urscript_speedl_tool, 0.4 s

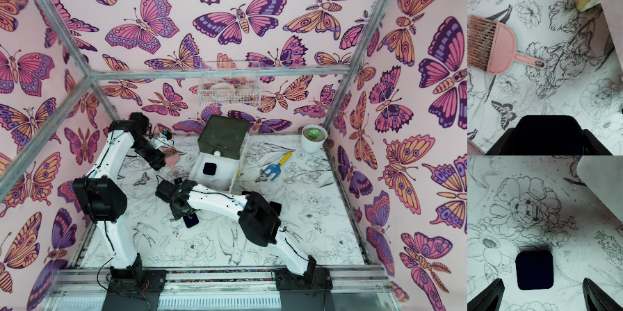R -201 806 373, -13 95 30, 90 -2 43, 78. L -341 712 553, 16 97 19, 75 0 -66, 59. Camera 895, -2 78 63, 100 2 0

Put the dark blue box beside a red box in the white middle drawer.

speedl(in_tool([-0.021, -0.006, 0.039, 0.01, -0.04, -0.04]), a=5) # right
rq_move(40) # right
speedl(in_tool([0.001, -0.001, 0.000, 0.00, 0.00, 0.00]), a=5) # left
rq_move(105) # left
